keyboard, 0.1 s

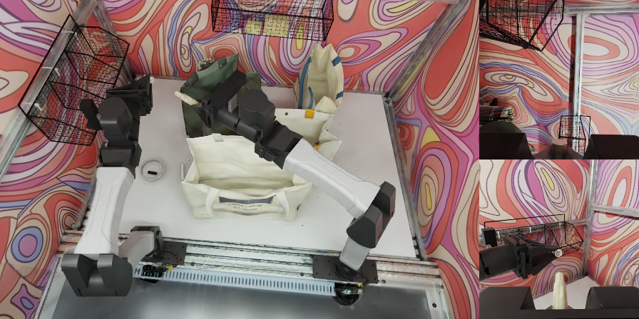R -103 577 469, -82 2 58, 58 0 82, 15. L -239 579 556, -11 4 99, 2 -100 4, 15. Camera 961, 1 88 48, 100 -1 0

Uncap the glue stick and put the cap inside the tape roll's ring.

R> x15 L> d4 f9 s5 k2 e1 j3 x15
